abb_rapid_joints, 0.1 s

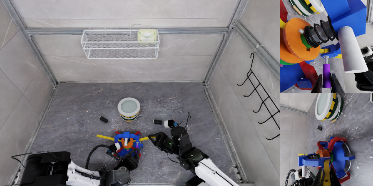R joints 29 47 21 -4 -20 61, 223 -117 142, 54 69 -48, -5 -55 -84, 11. L joints -83 98 28 47 -51 -82, 174 -38 99, 84 -48 -26, -2 -49 87, 12. Camera -120 -51 885, 65 -1 -76, -2 -100 0
T_ROB_R: MoveAbsJ [29.5,47.4,21.1,-3.5,-20.1,61.1], vmax, fine, tool0;
T_ROB_R: g_MoveTo 10.7;
T_ROB_L: MoveAbsJ [-83.4,97.6,27.8,46.9,-50.9,-81.9], vmax, fine, tool0;
T_ROB_L: g_MoveTo 12.1;

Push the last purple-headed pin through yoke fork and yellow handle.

T_ROB_R: g_MoveTo 0.0;
T_ROB_L: MoveAbsJ [-82.4,98.0,28.2,46.8,-50.4,-81.4], vmax, fine, tool0;
T_ROB_L: g_MoveTo 0.0;
